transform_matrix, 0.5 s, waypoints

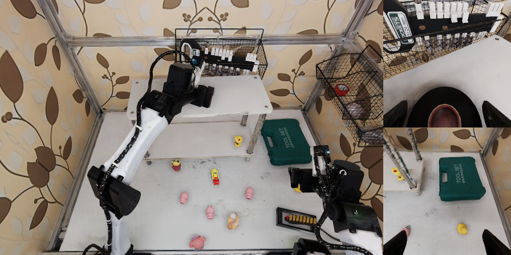R 241 -323 221, 82 -1 -57, -1 -100 0, 93. L 483 27 379, 79 -42 -45, -47 -88 0, 93. Camera -117 51 882, 64 1 -77, -1 -100 -2
right matrix: 0.572 -0.007 0.820 0.241 -0.001 -1.000 -0.008 -0.323 0.820 0.004 -0.572 0.221; gripper: 0.093
left matrix: 0.398 -0.472 0.787 0.483 -0.213 -0.882 -0.421 0.027 0.892 0.000 -0.452 0.379; gripper: 0.093

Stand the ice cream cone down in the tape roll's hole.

right matrix: 0.573 -0.006 0.819 0.241 -0.001 -1.000 -0.007 -0.323 0.820 0.003 -0.573 0.221
left matrix: 0.307 -0.465 0.830 0.411 -0.175 -0.885 -0.431 0.045 0.935 -0.013 -0.353 0.409; gripper: 0.087
